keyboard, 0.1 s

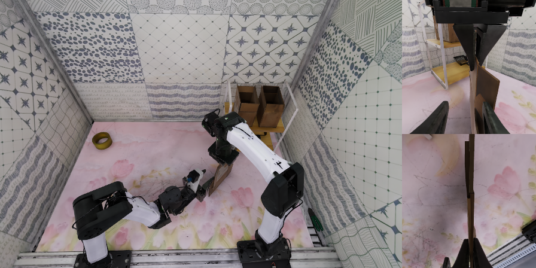R 104 680 427, 7 100 6, 76 -2 -65, 3. L 44 710 384, 70 -2 71, 71 0 -70, 44. Camera 888, 2 76 65, 100 -2 0

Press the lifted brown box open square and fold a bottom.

R> x3 L> a1
